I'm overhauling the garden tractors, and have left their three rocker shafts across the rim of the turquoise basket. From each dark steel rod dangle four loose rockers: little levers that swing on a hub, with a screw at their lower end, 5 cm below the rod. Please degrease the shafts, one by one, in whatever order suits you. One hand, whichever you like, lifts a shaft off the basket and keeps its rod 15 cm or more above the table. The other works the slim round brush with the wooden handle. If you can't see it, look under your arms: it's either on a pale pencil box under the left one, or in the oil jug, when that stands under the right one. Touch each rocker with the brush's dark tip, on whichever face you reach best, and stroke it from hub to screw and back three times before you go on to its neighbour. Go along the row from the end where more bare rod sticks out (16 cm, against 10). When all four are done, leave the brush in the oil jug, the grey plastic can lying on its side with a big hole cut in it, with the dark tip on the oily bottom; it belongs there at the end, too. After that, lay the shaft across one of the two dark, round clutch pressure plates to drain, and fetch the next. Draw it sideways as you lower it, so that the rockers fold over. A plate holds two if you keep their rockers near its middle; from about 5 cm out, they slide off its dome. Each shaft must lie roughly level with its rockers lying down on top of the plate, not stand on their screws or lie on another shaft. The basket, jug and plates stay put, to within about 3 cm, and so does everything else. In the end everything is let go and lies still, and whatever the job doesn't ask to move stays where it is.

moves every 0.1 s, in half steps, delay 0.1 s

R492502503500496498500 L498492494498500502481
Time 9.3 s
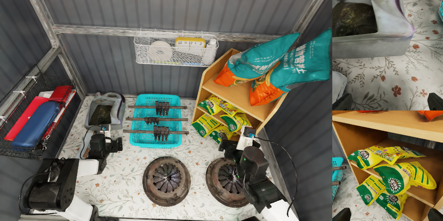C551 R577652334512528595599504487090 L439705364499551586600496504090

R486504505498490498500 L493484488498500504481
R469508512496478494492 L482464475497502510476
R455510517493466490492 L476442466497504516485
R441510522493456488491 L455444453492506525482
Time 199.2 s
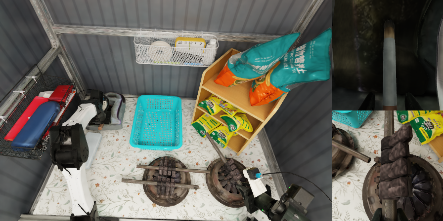C551 R581677290468567567592504540016 L422705387487592536599511507035

R496534500 L505418484
R500528504 L505426490
R504524506 L506436494
R506524506 L506446496
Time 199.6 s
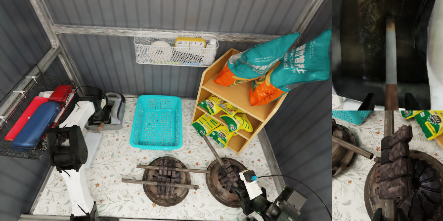C551 R579682290466567566591507541016 L422698385488593534599510508035

R508524505 L506450498
R508522505500502494490 L506448500506502502500
R508522505500502494490 L506446502508502503500
R508522505501502492490 L506444504508502503500
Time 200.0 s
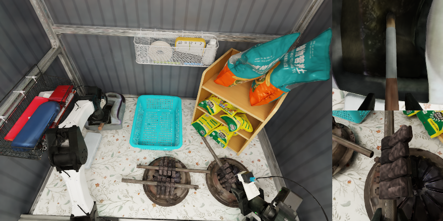C551 R578685290465566566591508541016 L422697384488594533599510508035

R512518505499502492490 L506450502508502503500
R514512505499502492490 L504452504508500503500
R516506505499502490490 L504456504508500503500
R514506505499502490490 L504456504510500503500
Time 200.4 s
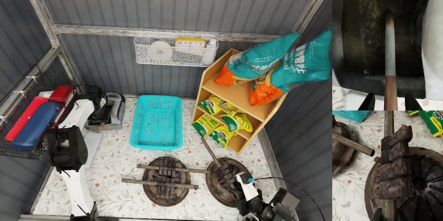C551 R577686290464566566591508541016 L422696384488594532599510508035

R514506505499502490490 L502458506510502503500
R516506505499502490490 L502458504510502501500
R514506505499502492490 L502464504508502501500
R512506503500502494490 L500476504
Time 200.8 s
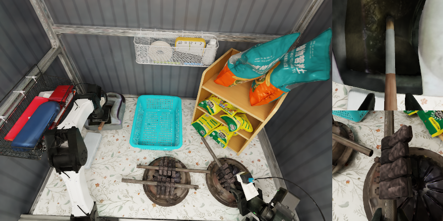C551 R578686290466566567591506541016 L423692384487593535599511508035

R508506501 L502490504
R504504500 L500502500
L500506498
L500506498
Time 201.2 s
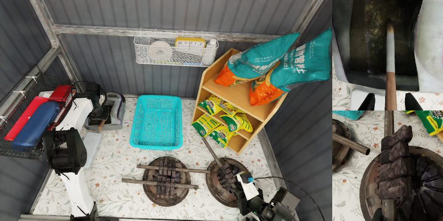C551 R579687290467567566591505540016 L423690385487592537599511508035

L500506500
L500506500
L500506500
L500506500
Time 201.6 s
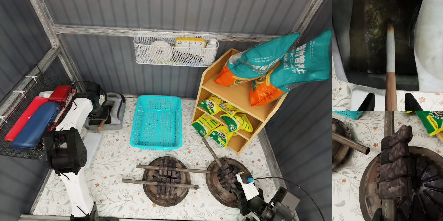C551 R579687290467567566591504540016 L423690385487592537599511507035

L500506500
L500506500
L500506500
R502504502 L500506500
R504508502 L500504500
R508516503 L500504500
R510518505 L500504500
R515520509 L500504500
R515524511 L500504500
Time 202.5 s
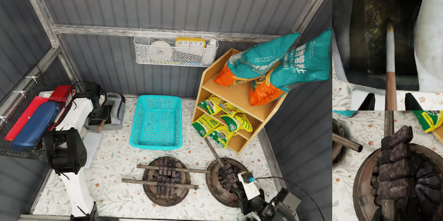C551 R583689291471568568593502538016 L423690385487592537599511507035

R515526511498494506490 L500504500
R515530509499492508490 L500504500
R513528507499492508490 L500504500
R508524505499492508490 L500504500
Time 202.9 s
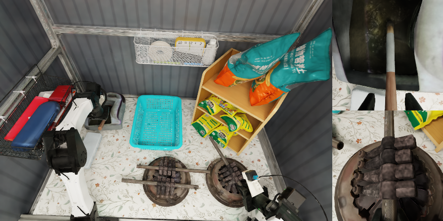C551 R589693294472568567593502537016 L423690385487592537599511507035

R500516502500492506490 L500504500
R498510502502492506490 L500504500
R498506504502494506490 L500504500
R498504504503496508490
